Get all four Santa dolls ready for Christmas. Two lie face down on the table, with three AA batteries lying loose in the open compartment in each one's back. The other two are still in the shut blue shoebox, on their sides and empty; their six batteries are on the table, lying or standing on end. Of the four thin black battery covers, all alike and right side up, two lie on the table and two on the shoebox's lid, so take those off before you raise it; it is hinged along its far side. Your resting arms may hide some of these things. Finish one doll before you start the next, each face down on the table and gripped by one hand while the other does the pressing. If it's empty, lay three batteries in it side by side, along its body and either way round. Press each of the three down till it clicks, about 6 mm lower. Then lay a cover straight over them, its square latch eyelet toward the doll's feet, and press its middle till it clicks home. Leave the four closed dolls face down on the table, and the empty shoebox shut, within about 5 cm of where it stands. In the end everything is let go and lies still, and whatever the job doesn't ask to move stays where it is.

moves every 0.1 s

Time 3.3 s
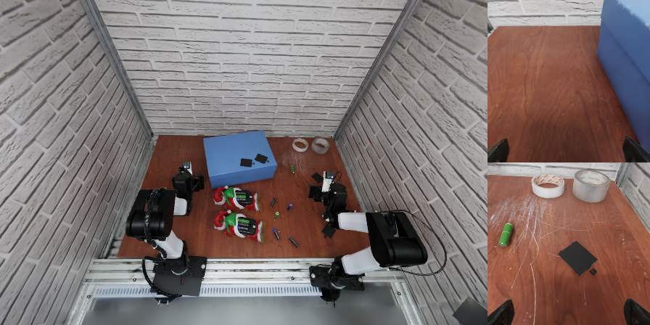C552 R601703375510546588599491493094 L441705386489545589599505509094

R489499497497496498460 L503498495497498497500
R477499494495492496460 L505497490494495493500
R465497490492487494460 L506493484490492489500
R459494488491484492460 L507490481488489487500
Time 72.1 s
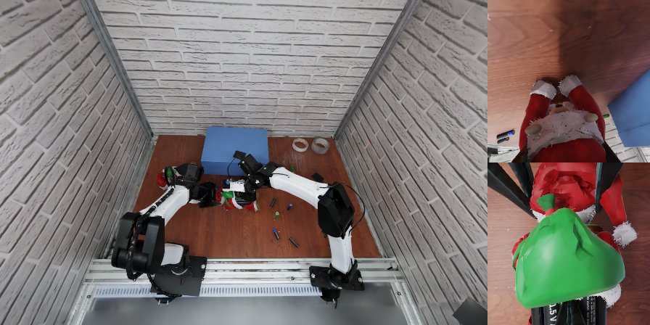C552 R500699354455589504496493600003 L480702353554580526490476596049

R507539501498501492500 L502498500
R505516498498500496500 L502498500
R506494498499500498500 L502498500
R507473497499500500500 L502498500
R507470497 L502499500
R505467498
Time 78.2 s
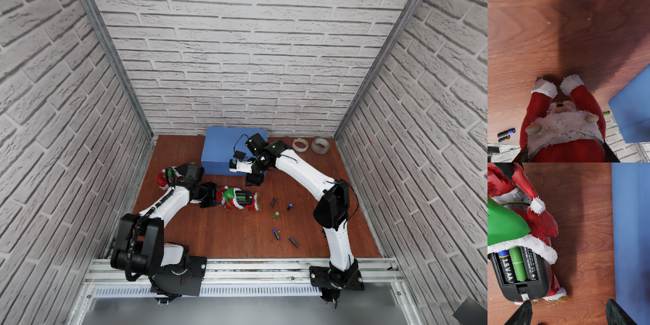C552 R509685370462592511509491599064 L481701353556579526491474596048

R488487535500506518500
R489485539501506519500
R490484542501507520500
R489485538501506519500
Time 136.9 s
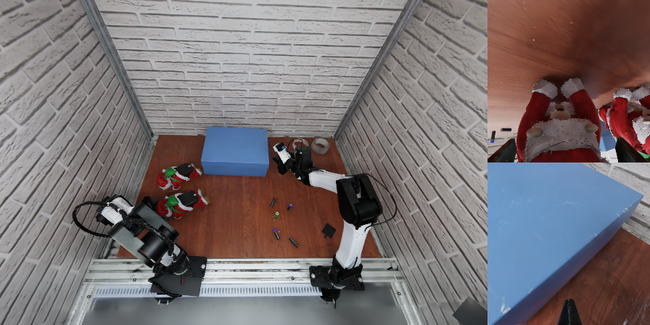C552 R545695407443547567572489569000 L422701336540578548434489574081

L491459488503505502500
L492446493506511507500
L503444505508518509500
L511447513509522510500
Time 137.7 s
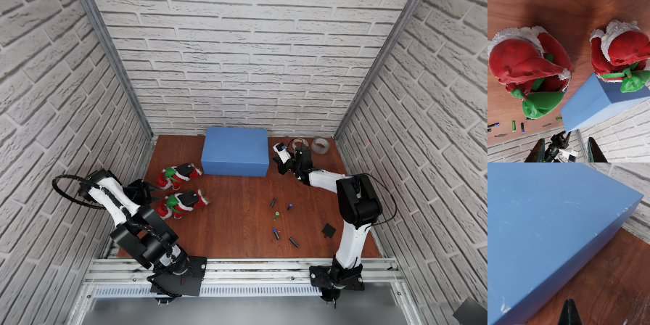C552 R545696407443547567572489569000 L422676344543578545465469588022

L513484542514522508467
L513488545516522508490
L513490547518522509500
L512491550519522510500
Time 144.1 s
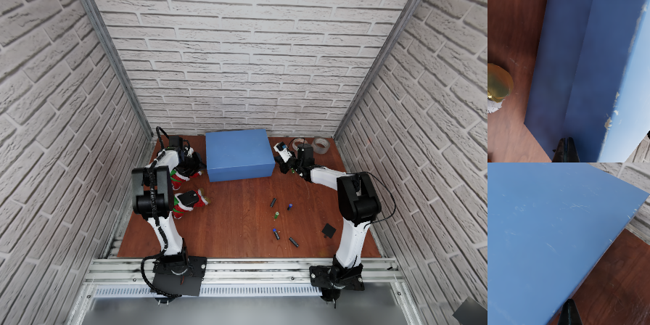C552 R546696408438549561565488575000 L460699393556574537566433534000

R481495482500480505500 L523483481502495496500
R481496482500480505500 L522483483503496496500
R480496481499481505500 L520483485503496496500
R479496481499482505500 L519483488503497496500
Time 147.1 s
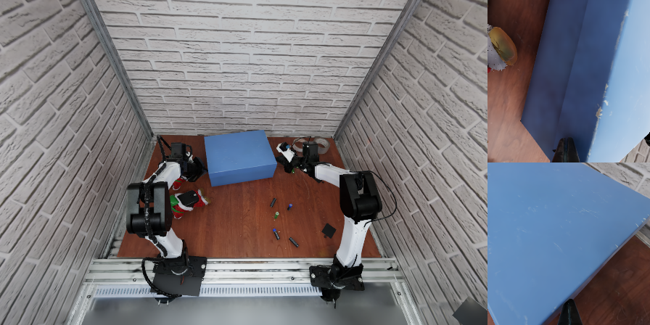C552 R547695407427547550551488585000 L462696386549574546562433540000

R498502498 L502496503
R498502498 L502496502
R498501498 L502497502
R498501498 L502497502
R498501498 L502498501
R498502498 L502498501
R498501499 L502498501
R498501499 L502498501
R498501499 L502499500
R498501499 L502499500
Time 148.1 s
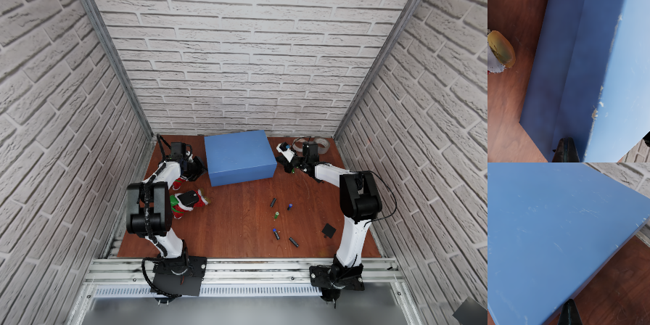C552 R546695407427547550551488585000 L462695387549573547563433539000

R499501499 L502499500
R499501499 L502499500
R499501499 L502499500
R499501499
R499501499
R499501499
hold
R494501496 L506498501500503498500
R490500493499500501500 L510497502500505498500
R488499492500499502500 L511495502501505497500
R487497491 L513494501501506497500
R487491492502498502500 L514491499501506497500
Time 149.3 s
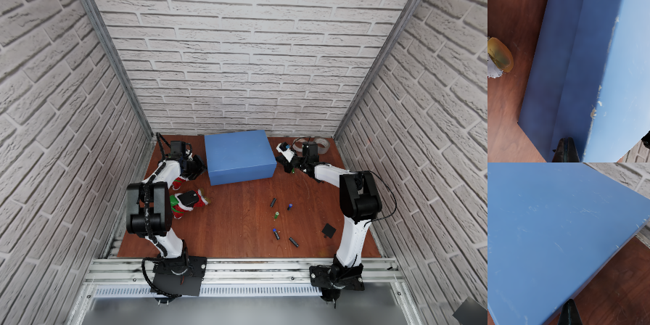C552 R546695407427546551552488585000 L462694388549573548563432538000

R488484493504498502500 L513484500502506497500
R487469496508498503500 L513470502505506498500
R486455499512498504500 L513456505508506498500
R484440506517497505500 L510442510512506499500
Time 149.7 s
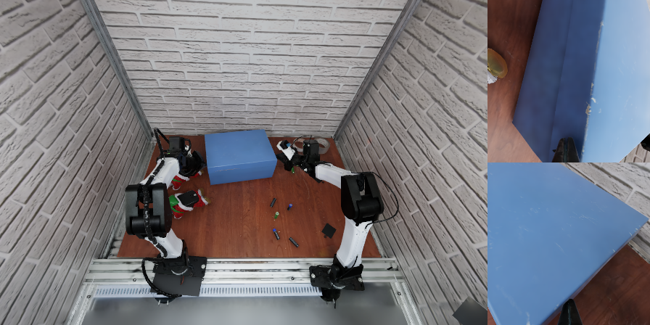C552 R546689408428542555553483583000 L461686391548571552564432536000

R483431511519497506500 L509434515514506499500
R480427519522496506500 L507435521514506500500
R478426525523496507500 L507439525513506500500
R476431530524495507500 L506449529512507501500
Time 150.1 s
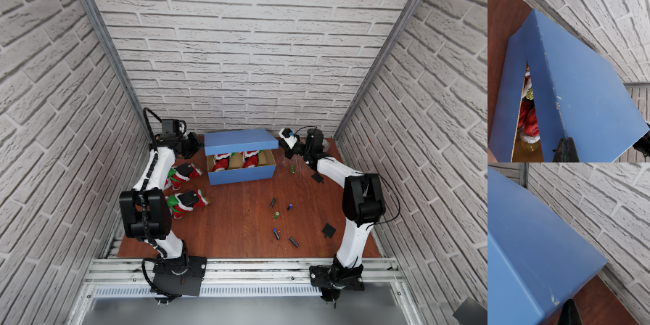C552 R543670416426528561554469579000 L461660401547559566565427519000

R474440535524495507500 L505463533509507501500
R481451544524500506500 L498486541505501505500
R499452557525509506500 L482506548500493509500
R511452562525515506500 L476518550498489512500
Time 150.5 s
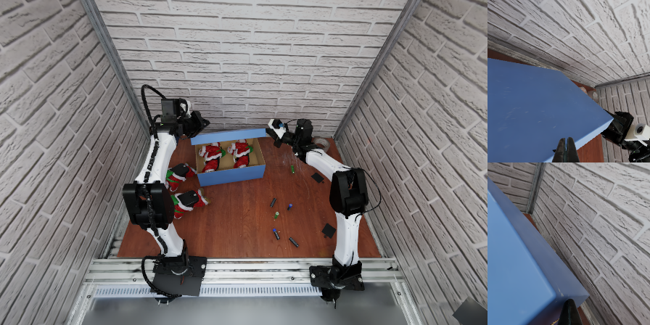C552 R529660425418514556547458578000 L467641413555544571565424498000

R516454562524518507500 L472521550499486513500
R520464547519517506500 L472529535496486512500
R520470542516517506500 L470532532495485511500
R520473542515517506500 L469533534495485511500
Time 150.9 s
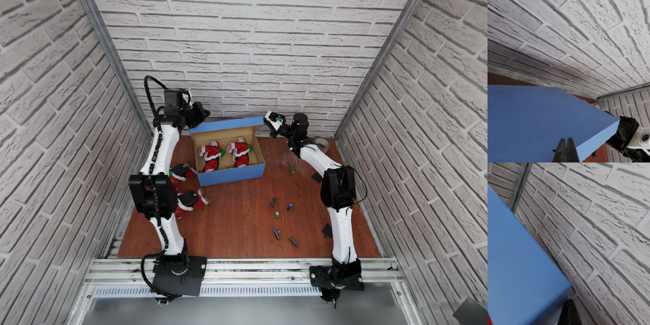C552 R526654436421502561552450569000 L466637423551541575568427495000

R520474542515517506500 L470533536495485511500
R522477539513517506500 L470535533495486511500
R525481529510515505500 L471539523493487510500
R527482523507514504500 L472539516491488509500
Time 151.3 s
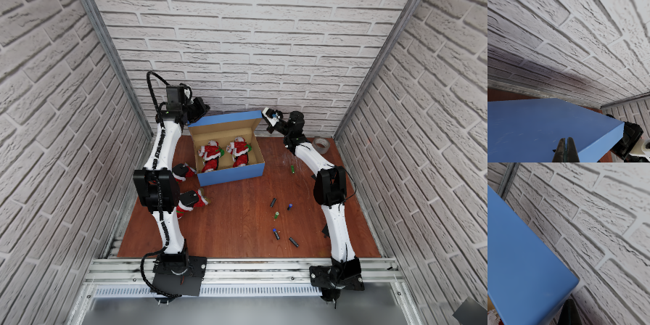C552 R524652442423496564556446563000 L465636429548539579570429494000

R539484523506516504500 L464540513491486509500
R547484526506517504500 L458540513490485509500
R549484527506518504500 L458543512489485508500
R554483528506518504500 L456543511489485508500
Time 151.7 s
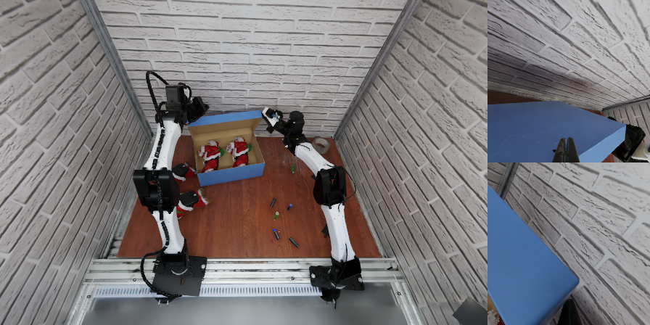C552 R524652443423496564556446563000 L464635430546539580571429494000

R558483530506519504500 L454543511489485508500
R562484531506519504500 L454543510489485508500
R558483529506519504500 L459543509489486508500
R561483529506519504500 L460543508489487508500
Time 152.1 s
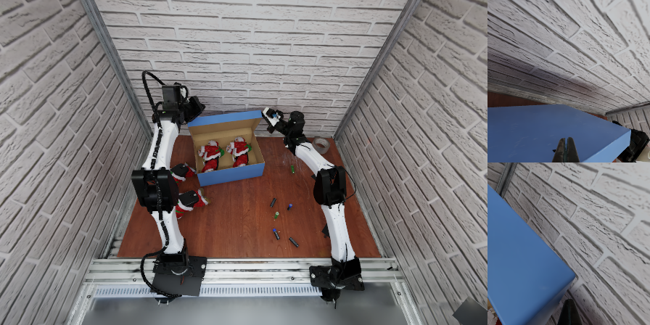C552 R525652443424496565556446562000 L460635430543540581571430496000

R561482529506518504500 L460543507489488508500
R562482528506518504500 L459543506489488507500
R562482528506517504500 L458543505488489507500
R562482527506517504500 L459544505488489507500
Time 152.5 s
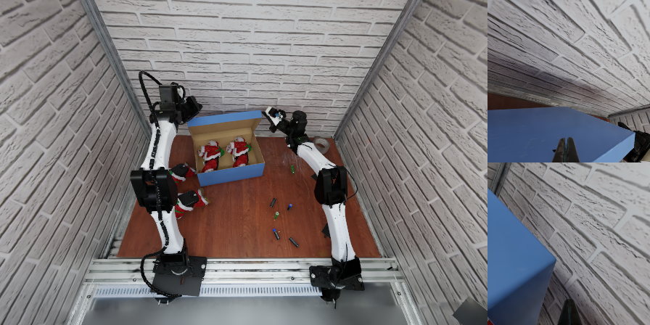C552 R528652445425496566557446561000 L456635431541540582572431497000

R559482526506517504500 L462544504488490506500
R556482525506517504500 L467543503488490506500
R553482524506516504500 L470543503488491505500
R551482523506516504500 L472544503487491505500
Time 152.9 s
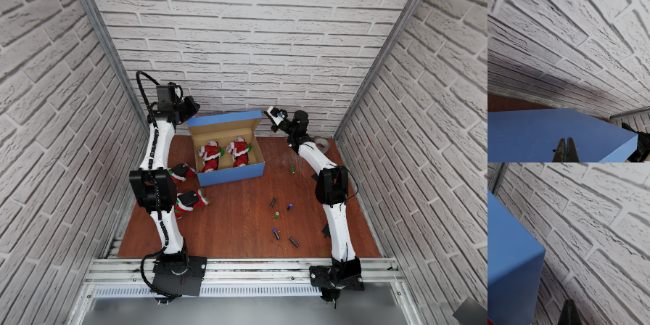C552 R530652445425496566557446561000 L454635431540539583573431497000

R551482523506516504500 L472544503487491505500
R552482524506516504500 L472544503487490506500
R552482524506516504500 L471544504487490506500
R547483521505515504500 L474542504488491505500
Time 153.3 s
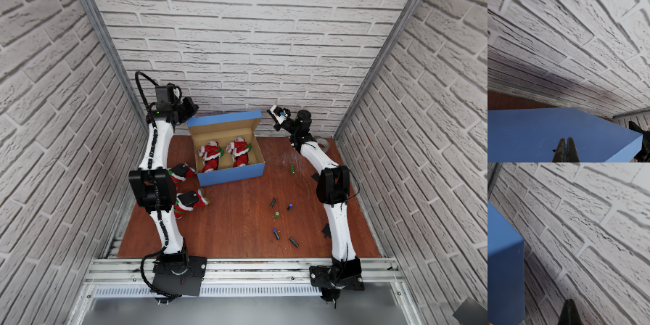C552 R536651448428493569560445558000 L452638431538542582574432501000

R535487516504513503500 L480537503490492504500
R518491510502509502500 L488525501493494503500
R505494505501506502500 L493516500495496502500
R498497501 L495511500496497501500
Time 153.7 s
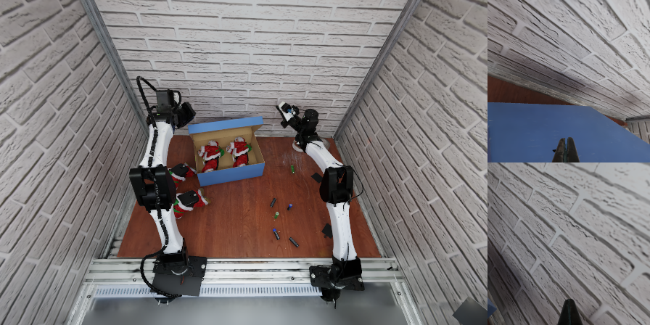C552 R545648452435490576567445550000 L448647431532550580575435510000

R496498499 L498501501
R496500499 L500493500
R498501499 L501490500503501500500
L502490501503501500500
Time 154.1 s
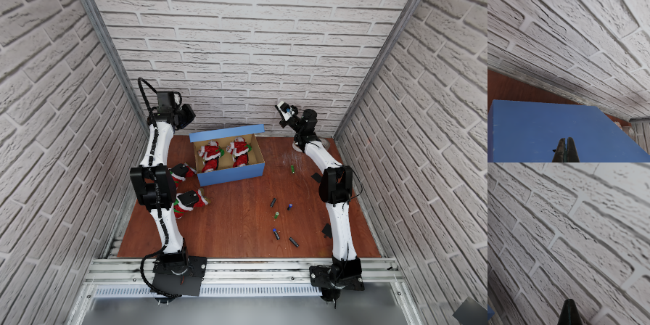C552 R543648452436489576568445549000 L447649431531552579576436513000

L502490501503501500500
L501490501503501500500
L501490501503500500500
L501491501503500500500
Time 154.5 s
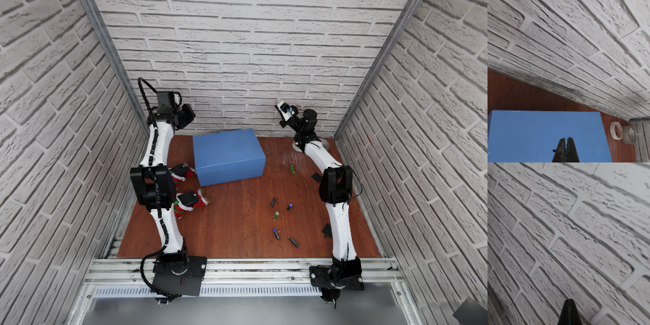C552 R543648452436489576568445549000 L447649431531552579576436513000

L501491501503500500500
L501491501
L501492500
L501494500
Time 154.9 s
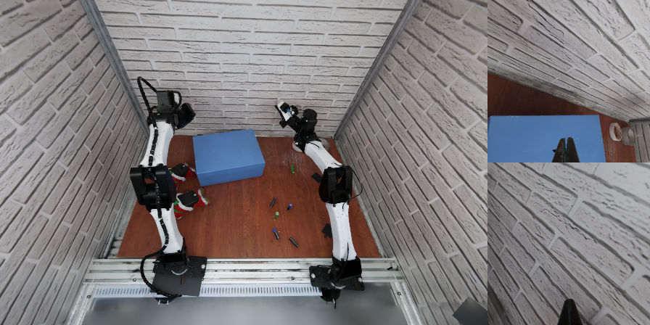C552 R543648452436489576568445549000 L447647432531551580576436512000

L501496499
L501497499
L501497498
L501497498
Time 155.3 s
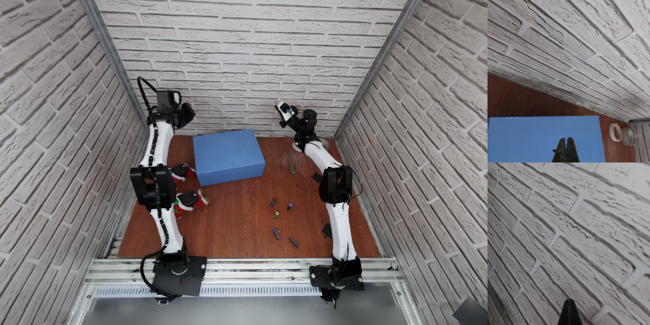C552 R543648452436490576568446549000 L447647432531551581576436511000

L501498498
R499498499 L500497498
R499498499 L500498498
R500498499
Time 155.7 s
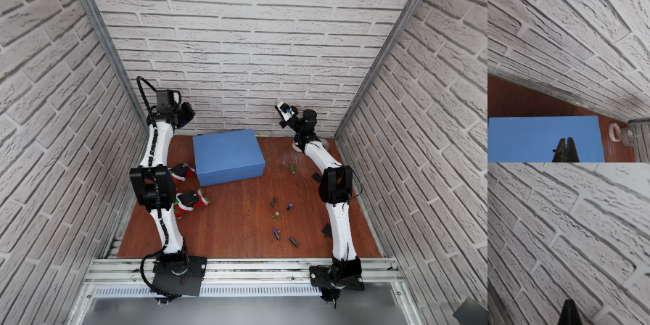C552 R543649452436490576568446550000 L447646432531550581576436511000

R500498499
R500498499 L500503500
R500496499 L500503500
R500496499 L500503500
R500496499 L500503500
R497502492497499501500 L498513490495502501500
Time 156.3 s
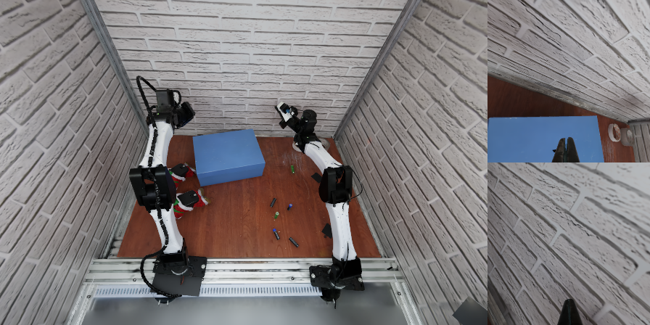C552 R543650452436491576568446550000 L447646431531550581576436511000

R495509485493499502500 L497523480490504503500
R495513479489499504500 L496533469486506505500
R493507476489498506500 L495537462484508506500
R493501476490499506500 L496538461483509507500
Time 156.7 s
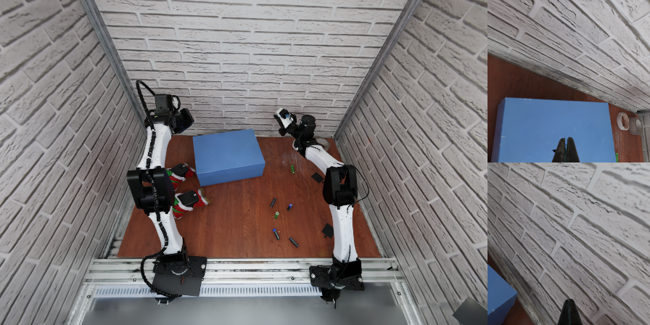C552 R543659446435502576568456559000 L446653424531559574579440515000

R494502477490499506500 L497538460483510507500
R495505478489499506500 L498540459483510507500
R496509479488500506500 L498541457482510506500
R495513479486500506500 L497541456482510506500
